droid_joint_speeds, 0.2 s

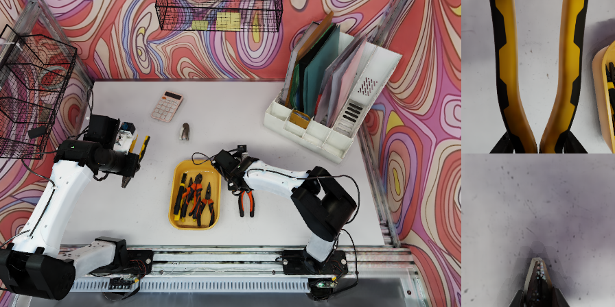R joints 49 102 60 -39 20 46, 267 -92 25, 37 -11 -92, -1 -99 12, 23. L joints -8 69 66 -67 2 5, 254 262 175, 34 -9 -94, -22 -97 1, 40. Camera -110 -45 933, 47 0 -88, 0 -100 0

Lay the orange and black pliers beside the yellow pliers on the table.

[0.00, 0.01, 0.00, 0.00, 0.00, 0.00, 1.00, 0.00, 0.00, 0.00, 0.00, 0.00, 0.00, 1.00]
